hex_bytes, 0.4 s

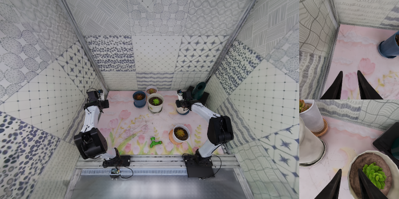R 269 744 556, -11 76 64, 97 -6 24, 37. L -379 676 492, -8 76 64, 99 -1 14, 36. Camera 887, 0 78 62, 100 0 0

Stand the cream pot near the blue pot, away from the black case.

7B97F684B7F98037F4B388008008008008008009A5
